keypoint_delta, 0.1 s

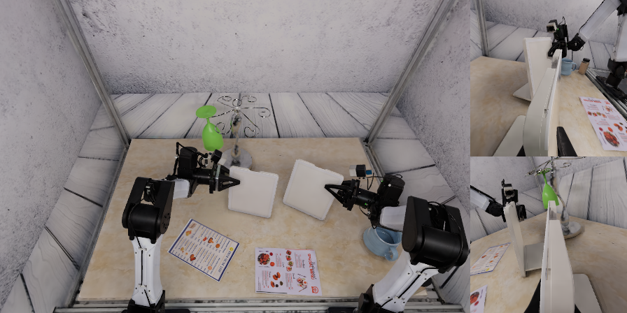R 328 745 515, -88 6 47, 47 26 85, 12. L 7 742 539, 99 4 -9, -8 -19 -98, 17. Camera 903, 0 75 66, 100 0 0

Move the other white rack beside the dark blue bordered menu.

R500505497504502505492497484 L502498486502504523498498490
